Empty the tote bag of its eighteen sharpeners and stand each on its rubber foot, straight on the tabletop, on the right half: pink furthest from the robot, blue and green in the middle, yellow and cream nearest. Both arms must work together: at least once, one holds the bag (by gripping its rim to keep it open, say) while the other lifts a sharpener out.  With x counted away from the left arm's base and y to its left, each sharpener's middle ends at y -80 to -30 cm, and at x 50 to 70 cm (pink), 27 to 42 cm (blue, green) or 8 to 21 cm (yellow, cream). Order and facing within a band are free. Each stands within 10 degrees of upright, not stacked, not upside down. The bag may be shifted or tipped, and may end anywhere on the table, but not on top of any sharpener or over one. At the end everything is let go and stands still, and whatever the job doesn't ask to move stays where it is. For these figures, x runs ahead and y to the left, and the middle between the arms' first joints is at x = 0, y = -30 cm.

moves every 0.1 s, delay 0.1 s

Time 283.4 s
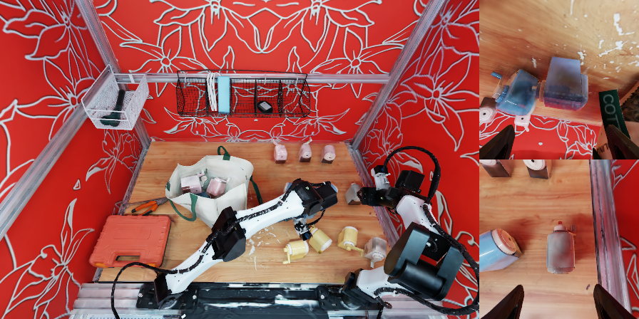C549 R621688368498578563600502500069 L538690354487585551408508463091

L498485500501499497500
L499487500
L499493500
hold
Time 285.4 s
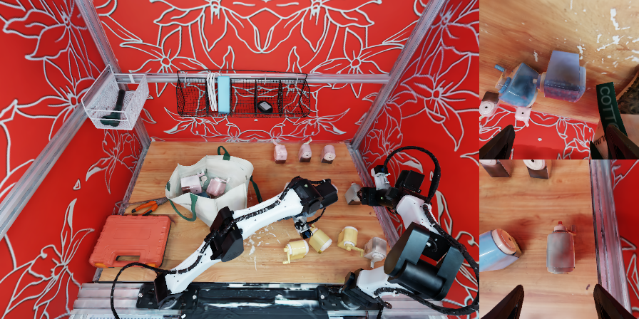C549 R621688368498578563600502500069 L537686354489585551408511462091

L499496494497487488500
L498493493496483485500
L496488493496480482500
L495481496497478480500
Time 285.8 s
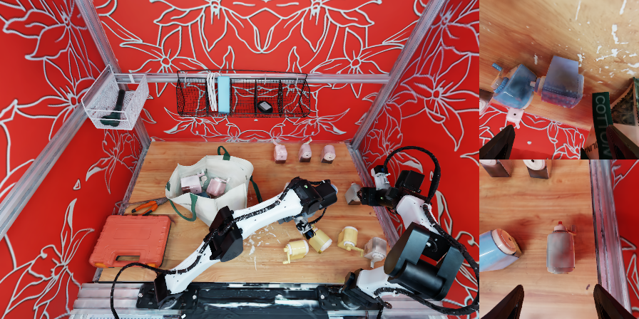C549 R621688368498578563600502500069 L537687352490587548414516451091

L492478499498476479500
L492477502498476479500
L491478503498476480500
L491478504498476480500
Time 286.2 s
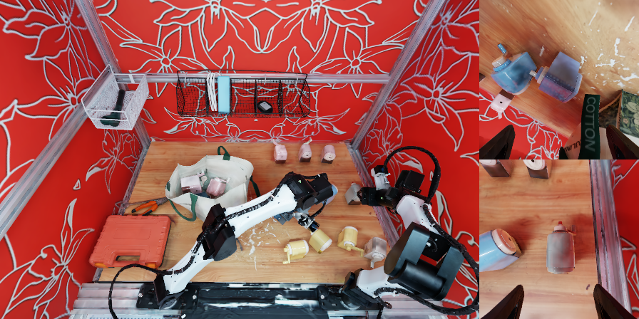C549 R621688368498578563600502500069 L535682352495589545431529434091

L490478505498476480500
L490476507498476480500
L489474508498475480500
L488474509498475480500
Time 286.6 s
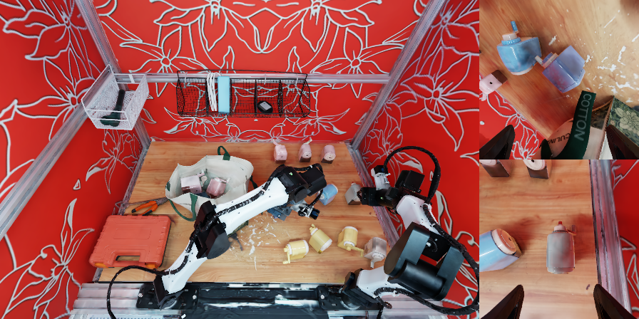C549 R621688368498578563600502500069 L531677354499590543454538420091

L487473509498476481500
L485471509499476481500
L484471509499476481500
L483471509499476481500
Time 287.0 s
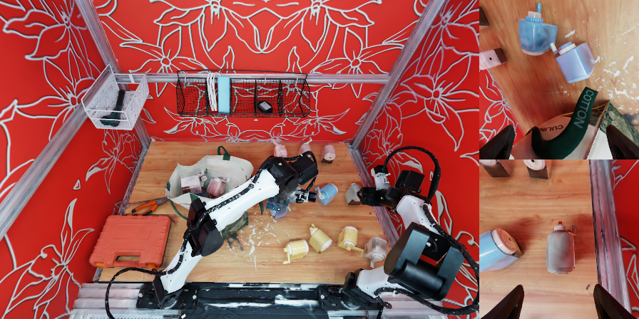C549 R621688368498578563600502500069 L527670358504590542481542411091

L482472509498476482500
L481474509498476482500
L480475509498476483500
L479472508499475482500
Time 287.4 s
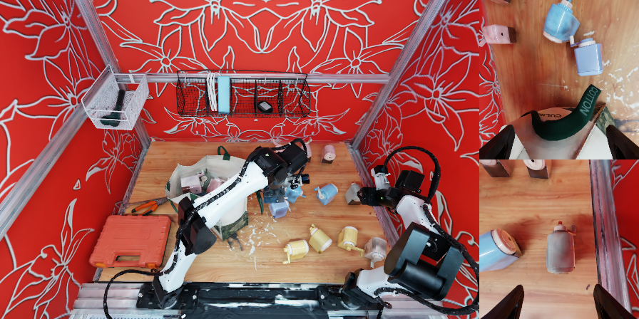C549 R621688368498578563600502500069 L521664362508590543509542410091

L478471508499475482500
L477472508499475482500
L476474508499476482500
L476475507499476483500
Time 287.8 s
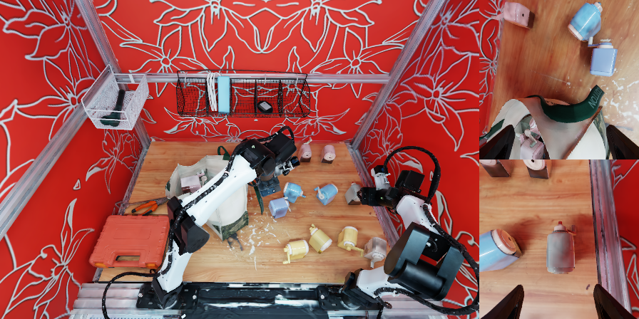C549 R621688368498578563600502500069 L515657365510589545537538415091

L476476507498476483500
L477478506498476483500
L477480506498475483500
L476478506498475483500
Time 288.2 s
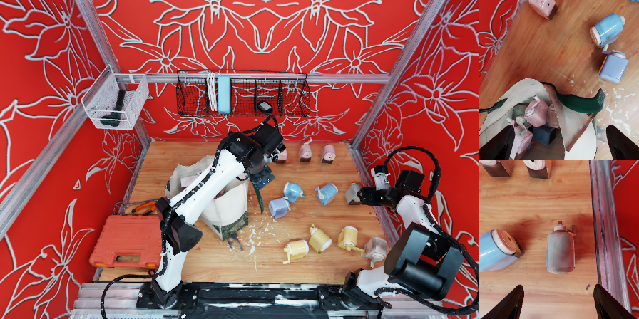C549 R621688368498578563600502500069 L507652369512588546562530427091

L475479504498475483500
L475481504498475484500
L476483504497475484500
L477486503497475485500
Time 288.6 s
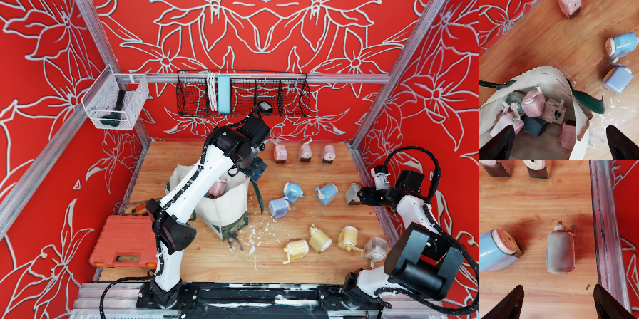C549 R621688368498578563600502500069 L499648371512588547582518445091

L477489502496475485500
L477490501496475485500
L478493500495475485500
L478497500494475486500
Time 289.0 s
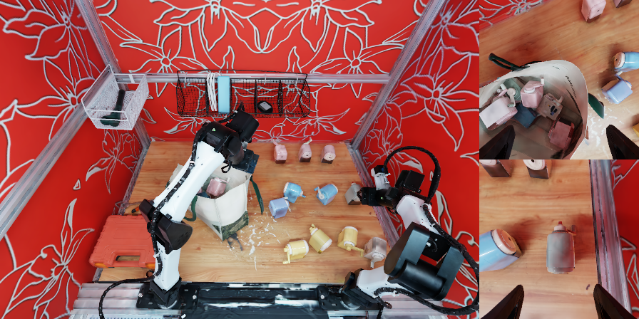C549 R621688368498578563600502500069 L492646373511588546594505467091

L481504499493475488500
L482509498491475489500
L484513497490475490500
L485515496490475490500
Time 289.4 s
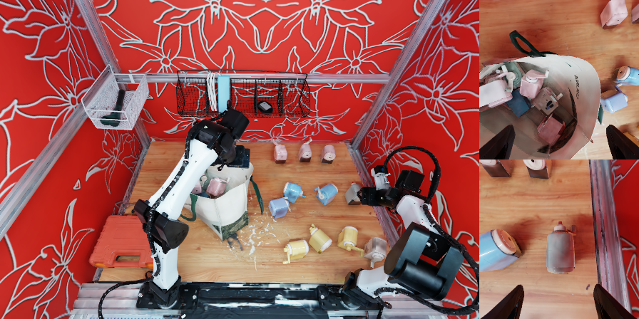C549 R622688368498578563600502500069 L486648374509590542599494492091

L486521495488476491500
L488524494487476492500
L490526493486476493500
L492530492485476494500
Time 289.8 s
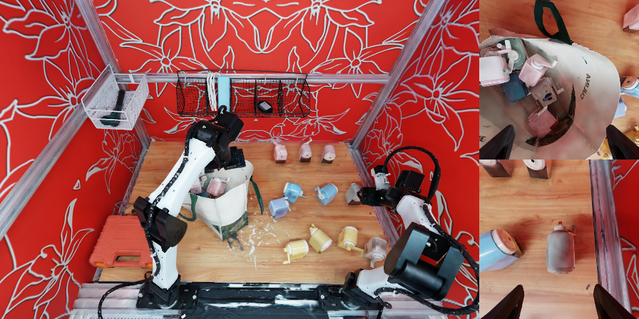C549 R622688368498578563600502500069 L481655373507594533598487517091

L494538489483477496500
L495544488481478498500
L497548486479479499500
L498549485479479500500
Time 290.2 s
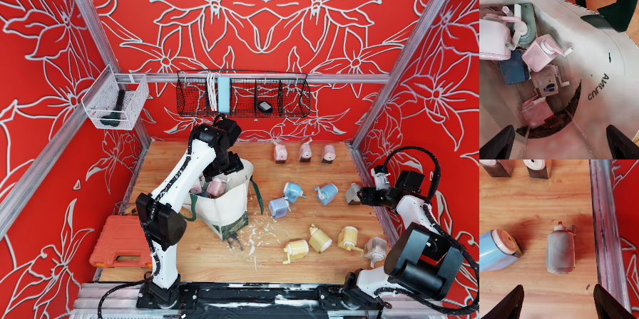C549 R622688368498578563600502500069 L479664370504598519591488540091

L498549481479480502500
L499545480480482503500
L499532484485487502500
L500528485487489503500
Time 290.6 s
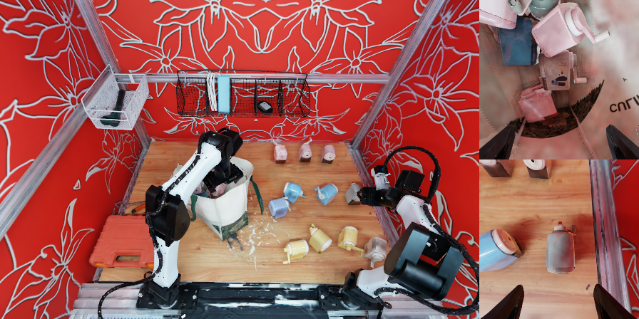C549 R622688368498578563600502500069 L479678365501600501582499557091

L500524485488491503500
L500525485488492503500
L499524487489493503500
L499519489491495503500
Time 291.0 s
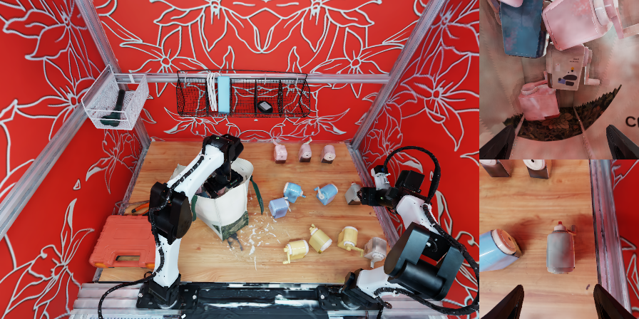C549 R622688368498578563600502500069 L479684362499600493576505564091

L499515491492496502500
L499514491493497502500
L499515490492497503500
L499516489492497503500
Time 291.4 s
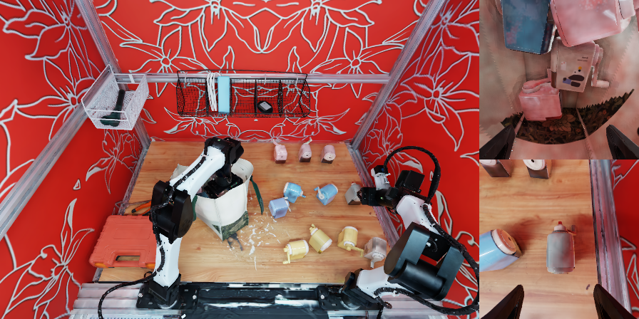C549 R622688368498578563600502500069 L479687361499599488574509567091

L499516489492497503500
L499515489492497503500
L500512491493498502500
L500510492494499502500
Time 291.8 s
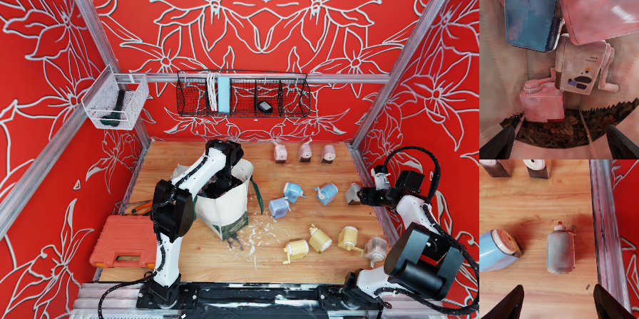C549 R622688368498578563600502500069 L478689359498599485572512569091

L499509492495499502500
L499508493495500502500
L499508493495500502500
L500506494495500502500
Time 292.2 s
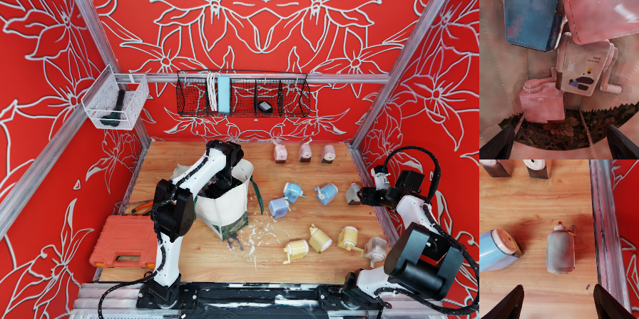C549 R622688368498578563600502500069 L478690359498599484571513569091

L500506494496500502500
L499503494497500501500
L499500495
L498499496
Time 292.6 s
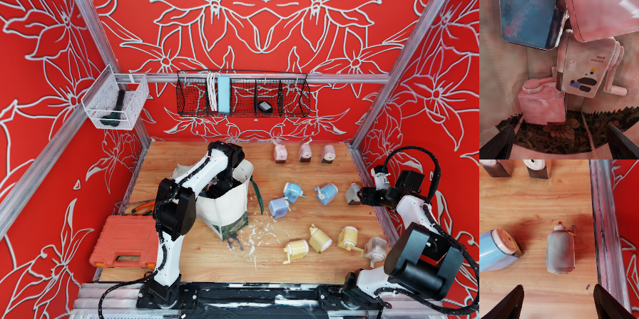C549 R622688368498578563600502500069 L479692358497598481571515569091

L498498498
L499498499
hold
hold
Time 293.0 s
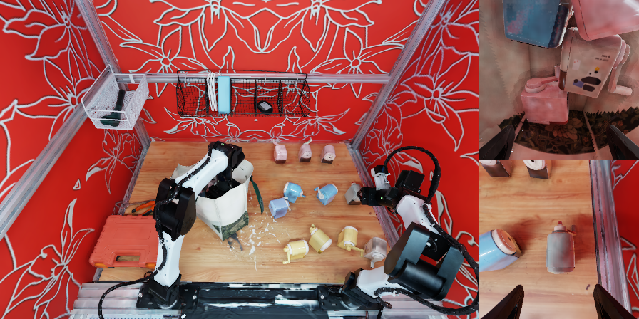C549 R622688368498578563600502500069 L479692357497598480571517569091

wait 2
L500491506504502499492
L500483512508504497492
L501470521514508495495
L502457529520511493500
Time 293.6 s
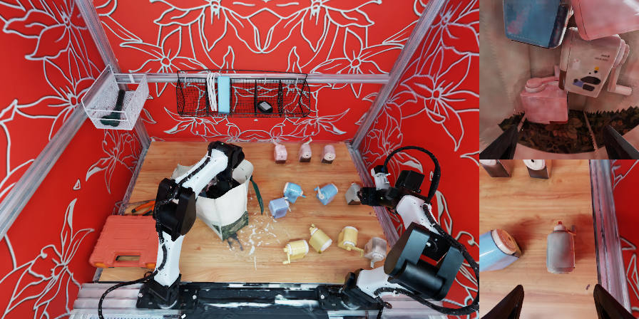C549 R622688368498578563600502500069 L479691358497598481572515568084

L501445532525513493500
L498440533527514493500
L495438531528514494500
L493437531528514495500
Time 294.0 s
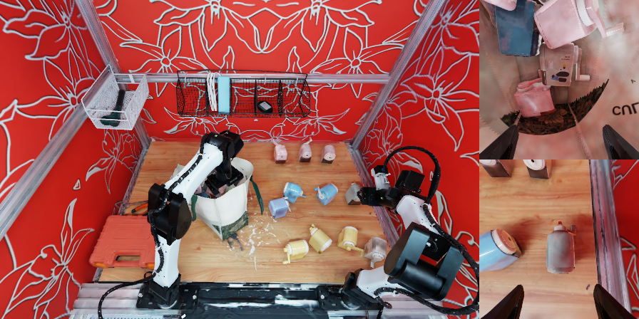C549 R622688368498578563600502500069 L480677365504600500579497562084

L492435528529514496500
L491432525529514497500
L490430521530514498500
L489428519531514499500
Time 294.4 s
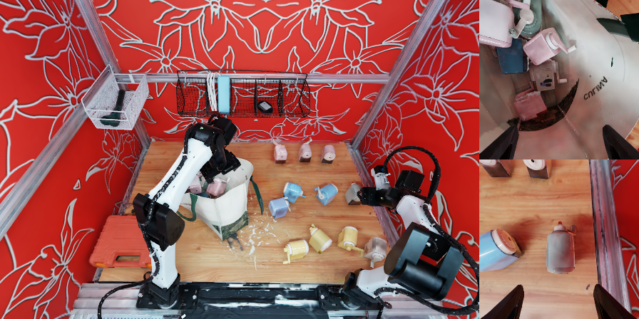C549 R622688368498578563600502500069 L478660370511597522585480549084

L487428514531514500500
L487428511532514501500
L487433508531516503500
L487437507531517504500
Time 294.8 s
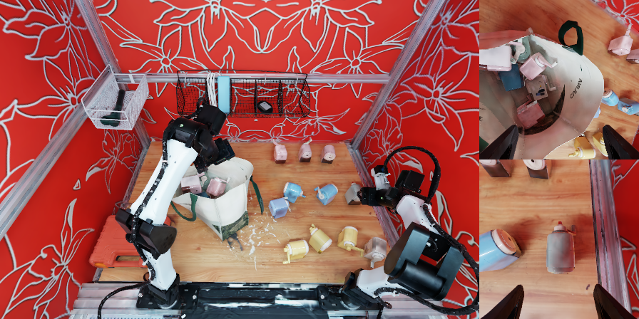C549 R622688368498578563600502500069 L475642370516589542589469532084

L490454508527519507500
L492468510524521510500
L496493513518523513500
L499509517514524515500
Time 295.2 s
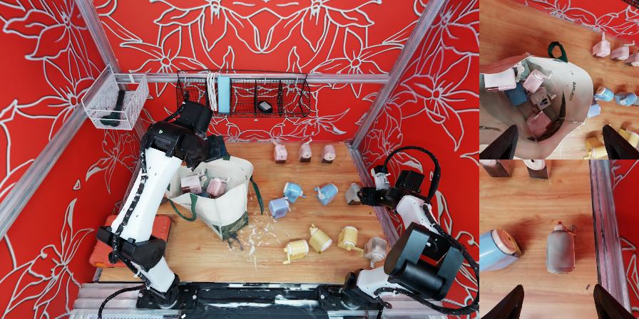C549 R622688368498578563600502500069 L471632368520582554595470510084

L502520520511524515500
L504523522510524514500
L504510521511519510500
L503510520511518509500
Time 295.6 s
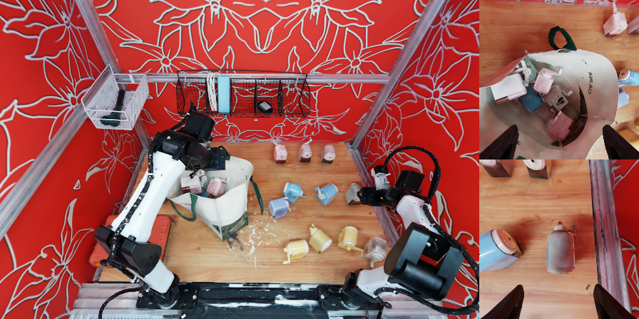C549 R622688368498578563600502500069 L470645369517586548599487490084

L503512519511518509500
L502515518510516508500
L501518517509517508500
L500518518509518508500
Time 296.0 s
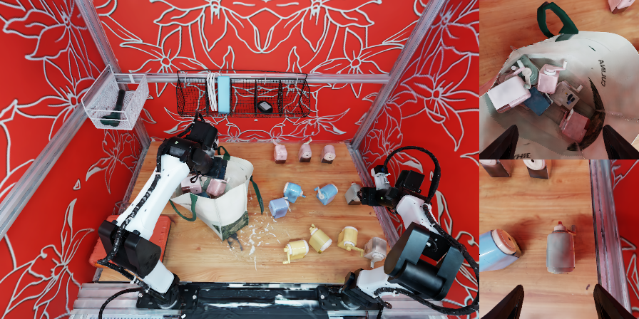C549 R622688368498578563600502500069 L470656370515589543597496475084

L500515517509516507500
L499518516509517507500
L499521515509518508500
L498518515508517507500
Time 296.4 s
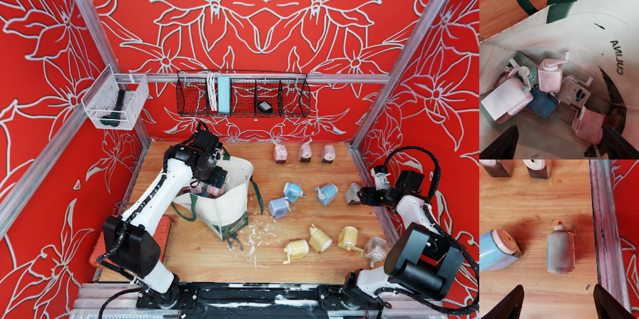C549 R622688368498578563600502500069 L468667369512592538592504461084

L499514515509516506500
L499510516510515505500
L499511514509514505500
L499507514508512504500
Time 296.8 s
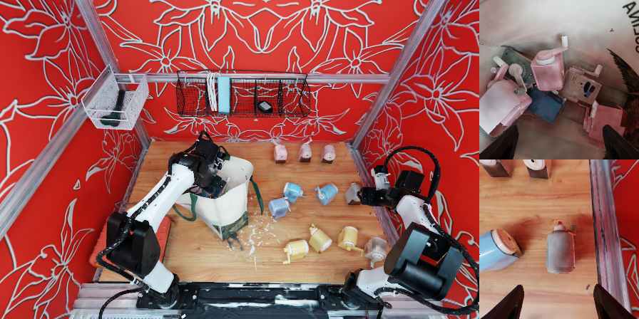C549 R622688368498578563600502500069 L466678368510594534585510448084

L500499516509509502500
L500498517509508501500
L500499515509507501500
L500500514508506501500
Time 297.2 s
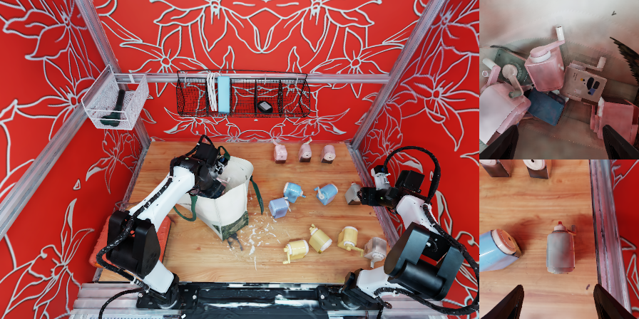C549 R622688368498578563600502500069 L465681368509594533580513441084

L500499514508506501500
L500498514508506501500
L500499514508505501500
L500498514508505501500
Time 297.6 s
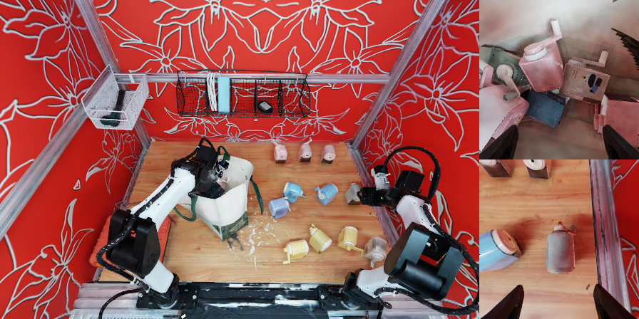C549 R622688368498578563600502500069 L465685367509594532577514437084

L501495515508504500500
L502492516508503500500
L502491515508502499500
L501492515508502499500
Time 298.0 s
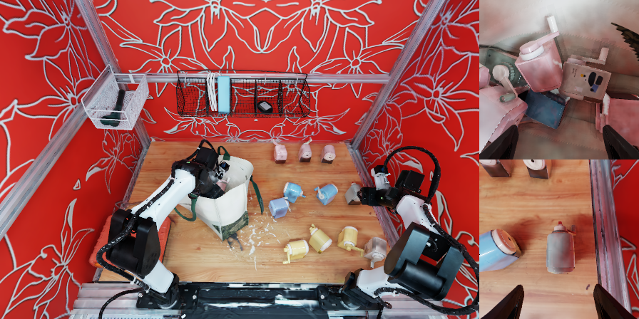C549 R622688368498578563600502500069 L465686367508595532575515436084

L502492515508501499500
L501492513507501499500
L501494509505501499500
L500495506503500499500
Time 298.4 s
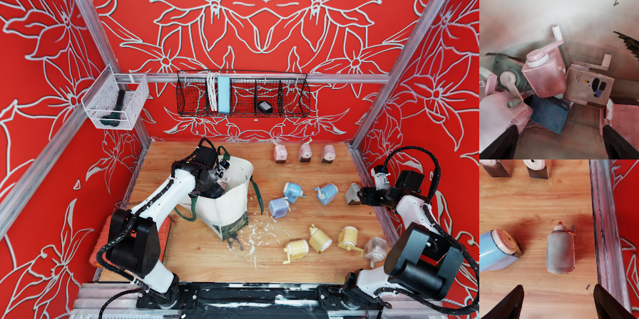C549 R622688368498578563600502500069 L465685370509593536574517435084

L500496503
L500497501
L501498500
L501498500
